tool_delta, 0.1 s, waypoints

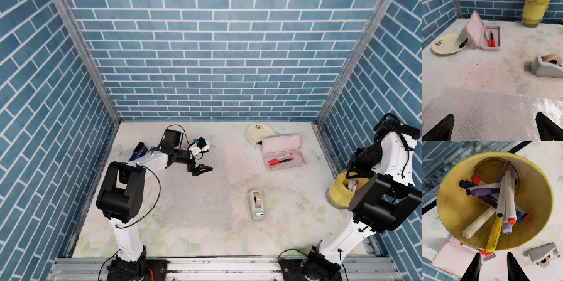R 524 701 425, -11 99 7, -49 1 -87, 29. L -11 759 524, 88 44 16, 19 -1 -98, 93. Camera 887, 0 77 64, 100 0 0

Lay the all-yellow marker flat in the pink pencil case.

R500500521501499503501 L500500499501500498501
